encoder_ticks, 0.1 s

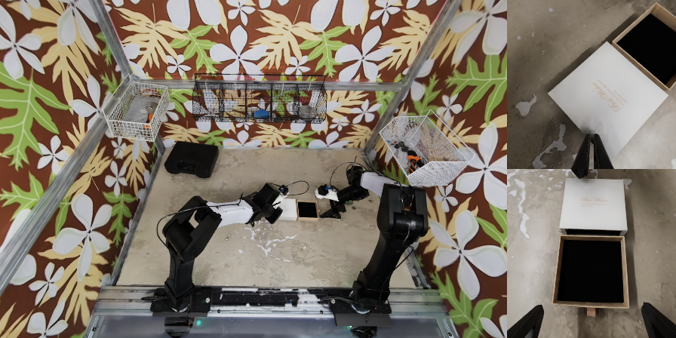R joints -7 114 75 -57 -42 -100, 348 -229 61, 1 68 -74, 100 -1 0, 94. L joints -46 110 64 -5 0 1, 332 -34 52, 41 -45 -79, -73 -68 1, 6. Camera -116 60 885, 63 0 -78, 1 -100 0
1966,3348,2902,1399,1569,911,94,1528,3300,2774,1992,2052,2056,6

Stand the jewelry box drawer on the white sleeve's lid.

2005,3309,2891,1428,1653,990,95,1551,3176,2685,2002,2062,2074,6
